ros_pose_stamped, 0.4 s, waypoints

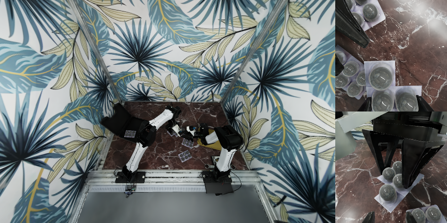R 302 -80 77, 13 97 -19, 99 -14 -3, 34. L 321 -4 82, -21 -15 -97, -63 78 2, 50. Camera -103 63 900, 62 -2 -78, -1 -100 2
right_pose: {position: {x: 0.3016, y: -0.0803, z: 0.0773}, orientation: {x: -0.588, y: -0.498, z: -0.472, w: 0.429}}
right_gripper: {position: 0.0344}
left_pose: {position: {x: 0.3214, y: -0.0039, z: 0.0822}, orientation: {x: 0.330, y: -0.935, z: 0.034, w: 0.125}}
left_gripper: {position: 0.0496}

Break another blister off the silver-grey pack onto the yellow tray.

right_pose: {position: {x: 0.2981, y: -0.0715, z: 0.0805}, orientation: {x: -0.570, y: -0.508, z: -0.473, w: 0.439}}
right_gripper: {position: 0.0338}
left_pose: {position: {x: 0.3216, y: -0.0038, z: 0.0825}, orientation: {x: 0.332, y: -0.934, z: 0.032, w: 0.126}}
left_gripper: {position: 0.0460}
